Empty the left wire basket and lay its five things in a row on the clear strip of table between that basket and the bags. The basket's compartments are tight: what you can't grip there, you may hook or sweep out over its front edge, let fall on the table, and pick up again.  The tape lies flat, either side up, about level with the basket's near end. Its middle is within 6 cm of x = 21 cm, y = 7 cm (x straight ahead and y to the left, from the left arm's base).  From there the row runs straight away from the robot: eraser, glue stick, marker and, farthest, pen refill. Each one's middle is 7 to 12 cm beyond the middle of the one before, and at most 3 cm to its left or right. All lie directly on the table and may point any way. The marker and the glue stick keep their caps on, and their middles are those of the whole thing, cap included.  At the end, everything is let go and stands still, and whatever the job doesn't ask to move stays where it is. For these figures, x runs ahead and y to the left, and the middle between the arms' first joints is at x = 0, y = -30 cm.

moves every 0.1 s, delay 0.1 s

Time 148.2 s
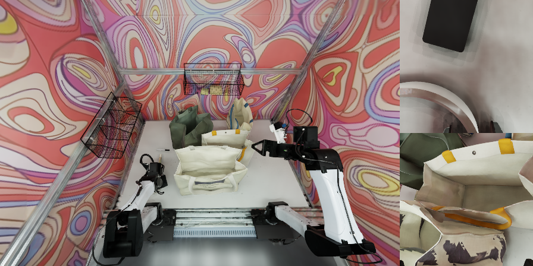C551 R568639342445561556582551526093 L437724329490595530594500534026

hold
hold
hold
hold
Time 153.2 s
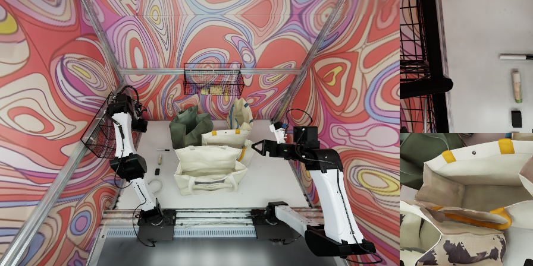C551 R568639342445561556582551526093 L408657384482593531598520497092

hold
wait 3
L500502499499500500500
L500504499498500501500
L499508499498500502500
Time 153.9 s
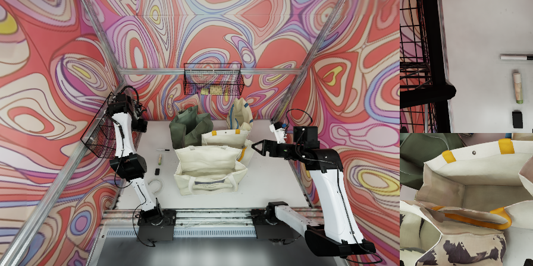C551 R568639342445561556582551526093 L407657384482593531598520497092

L499511498497500503500
L499509498498500503500
L500501499500500504500
L501501498
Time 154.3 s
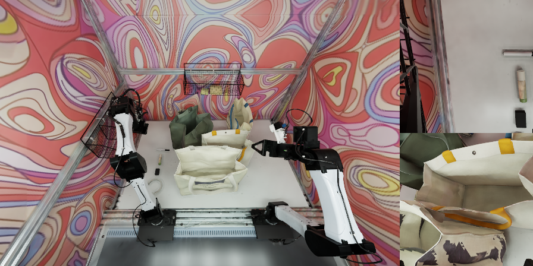C551 R568639342445561556582551526093 L406662384480594528598522496092

L502502497
L502504495
L503505495
L504505495
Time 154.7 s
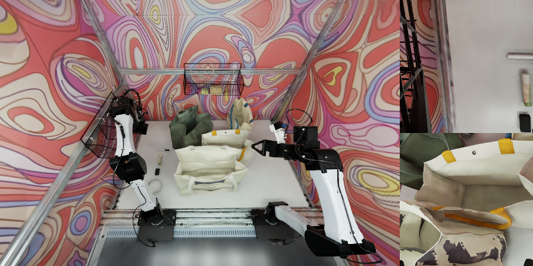C551 R568639342445561556582551526093 L406662384478593529597524497092

L505505495
L505504495497500499500
L505504495497500498500
L505504495497500498500
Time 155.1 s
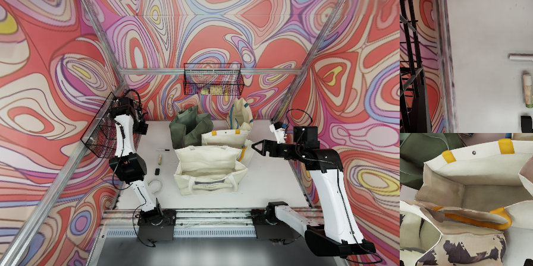C551 R568639342445561556582551526093 L406662384477593530597525497092

L505504495497500498500
L505504495497500498500
L504504495497500498500
L503504495497500498500
L503504495497500498500
L503504496497500498500
L503504496497500498500
L503503496
L502503496
L502504498
L501503500
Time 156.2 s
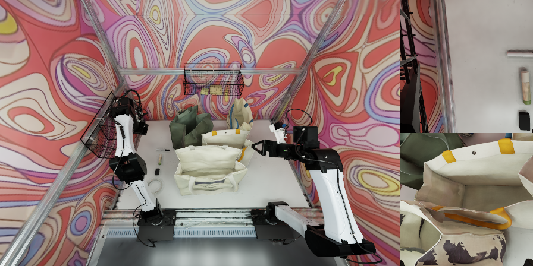C551 R568639342445561556582551526093 L406662383478593529597524497092

L501503500
L500503500
L500503500
L501503501
L501503501
L500503500
L500503500
L500503500
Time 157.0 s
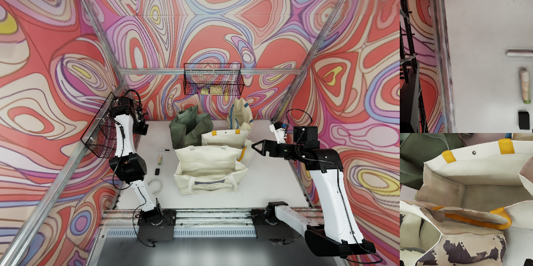C551 R568639342445561556582551526093 L406662383478593528597524497092

L502503501
L502502501500499499500
L503502501500499498500
L505501501500498496500
L506500502500498495500
L508500502500498494500
L509499502500498493500
L510499502501498492500
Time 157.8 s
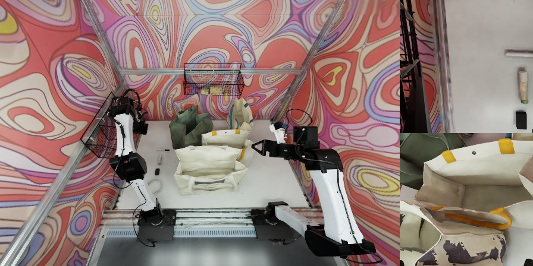C551 R568639342445561556582551526093 L406662383479594527597522499092

L511498502501499491500
L512498502502499490500
L511498502502500491500
L511498502502500491500
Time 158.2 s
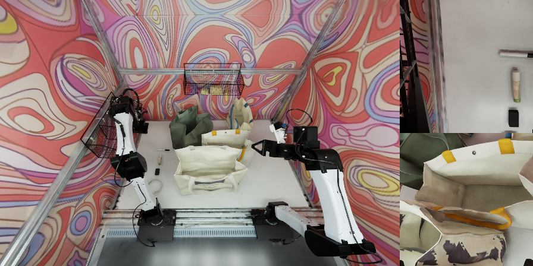C551 R568639342445561556582551526093 L408661383483595526598518501092

L509499503502500493500
L508499503502500494500
L507500503502501495500
L507500503502501496500
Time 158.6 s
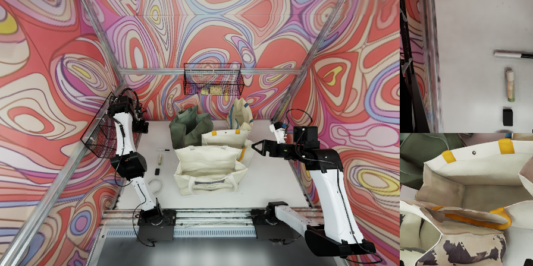C551 R568639342445561556582551526093 L408661383485595527599515502092

L506500503501501496500
L505500502501501497500
L505500502501501497500
L505500502
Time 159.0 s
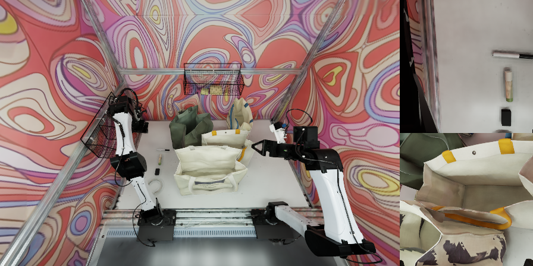C551 R568639342445561556582551526093 L409661383486595527599514502092

L504500502
L504500502
L505500502
L504501502
L504501502
L504501502
L504501502
L505499502
L505498502502501497500
L505496502502501497500
L506493502503501497500
L508490502504501497500
L510487502505501497500
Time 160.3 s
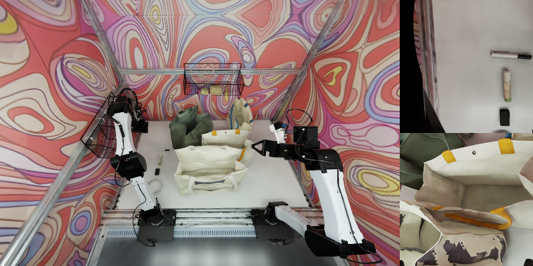C551 R568639342445561556582551526093 L409661383488596527599512502092

L512483502507502496500
L514479501508503496500
L517475501509505496500
L519471501510506496500
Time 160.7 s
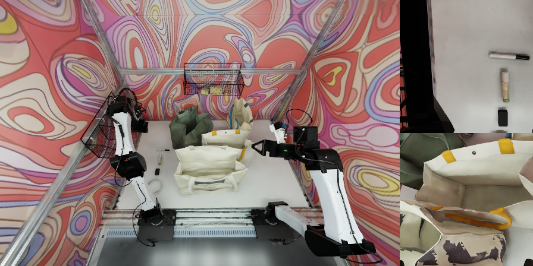C551 R568639342445561556582551526093 L409661383489596528599511503092

L521468500511507496500
L523466500512507496500
L524465501513507497500
L526461500515507497500
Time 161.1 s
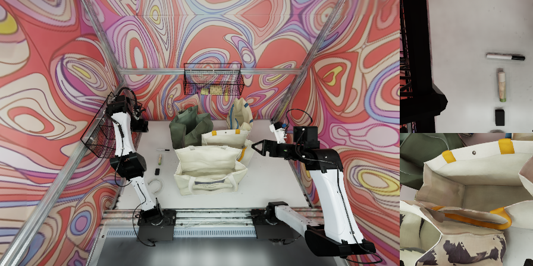C551 R568639342445561556582551526093 L410659383491595529600509502092

L528457500516507497500
L530456501517508498500
L527459502516507499500
L525462503515506499500
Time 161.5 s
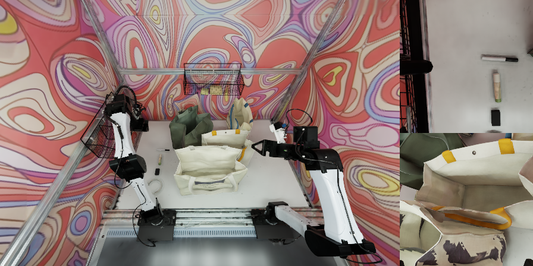C551 R568639342445561556582551526093 L412655383492594533600508501093

L522466504513506499500
L521469503512506499500
L520469503512506499500
L520470503512506499500
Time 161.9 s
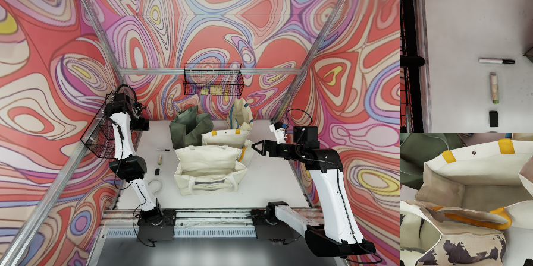C551 R568639342445561556582551526093 L413654383493593535600507501093

L520470503512506499500
L520470503512506499500
L518472503511505499500
L514479502509504499500
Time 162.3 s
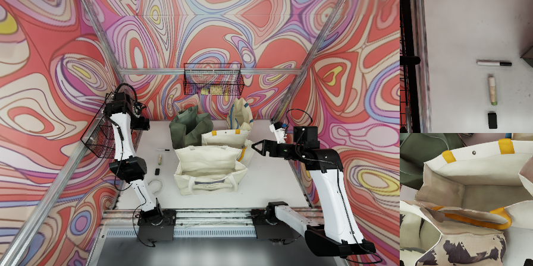C551 R568639342445561556582551526093 L415650383493592539600507499093

L507490503505502499500
L500500503
L496506503
L496507503
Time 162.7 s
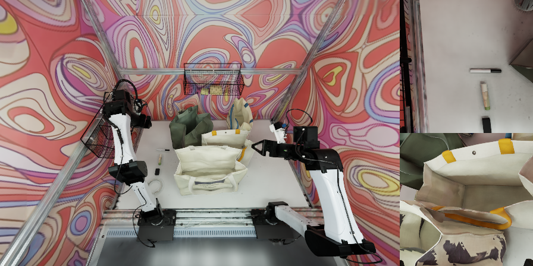C551 R568639342445561556582551526093 L419645382496589546600507497093

L496507503
L496507503
L497506503
L497505502
L497505502
L497505502
L497504502
L497504501
L497504501
L498503501
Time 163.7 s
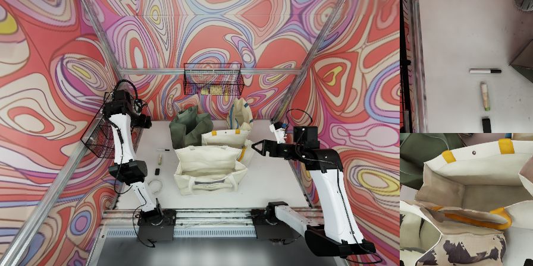C551 R568639342445561556582551526093 L419646383496589545600506497093

L498503500
L498503500
L498502499
L498502499
L499502499
L500501499
L501499499
L502498498500500501500
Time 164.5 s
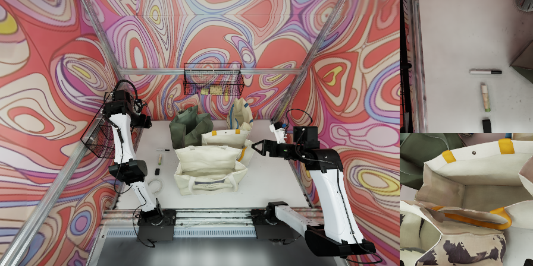C551 R568639342445561556582551526093 L418646384496589545600506497093

L502496499
L504493498
L505492497502500501500
L505491497
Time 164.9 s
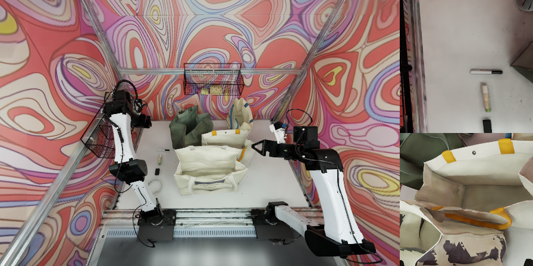C551 R568639342445561556582551526093 L418646384496589545600506497093

L506491497
L507489497503500500500
L508488496504500500500
L508488496504500500500
L508488496504501500500
L508488496503501500500
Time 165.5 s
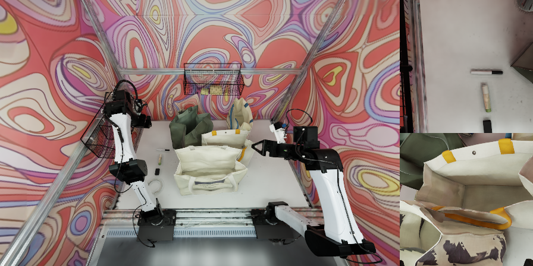C551 R568639342445561556582551526093 L418647384496589545600506497093

L508488496503501500500
L508488496503501500500
L508488497503501500500
L508488497503501500500
L508488497504501500500
L507488497504501500500
L506489497504501500500
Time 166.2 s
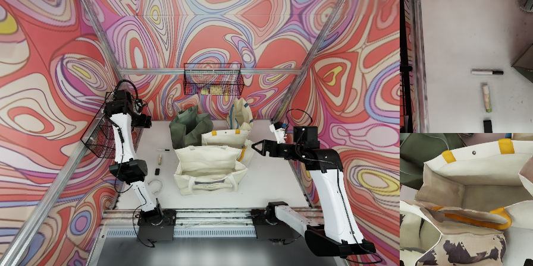C551 R568639342445561556582551526093 L418646384495589545600507498093

L506490496503501499500
L505492497
L502496498
L502496498
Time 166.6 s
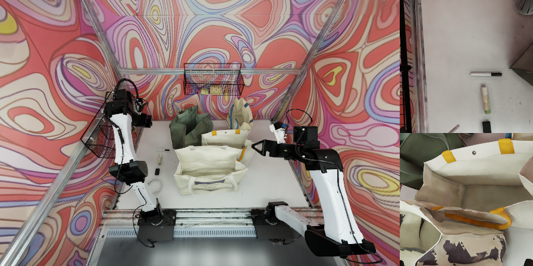C551 R568639342445561556582551526093 L420644384495588547600507497093

L501496498
L501497498
L501497498
L501497499
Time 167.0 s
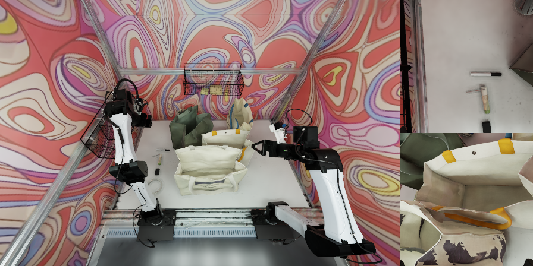C551 R568639342445561556582551526093 L420644384495588547600507497093

L501497499
L501497499
L501498499
hold
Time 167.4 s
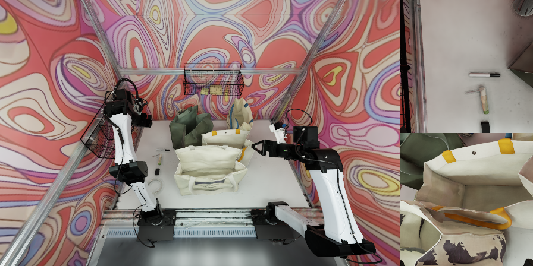C551 R568639342445561556582551526093 L422644383499588547600504495093

L484500501501496505500
L474500502501493508500
L500500500500500500500
L500500500500500500500
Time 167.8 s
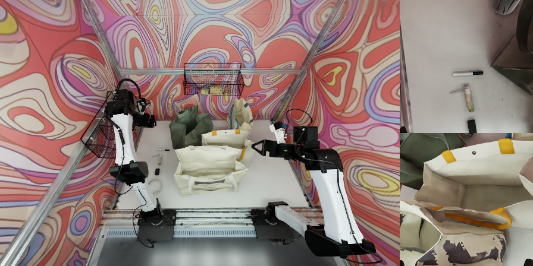C551 R568639342445561556582551526093 L426644383505588547600499491093

hold
L497500500
L497501499
L496501500499499503500
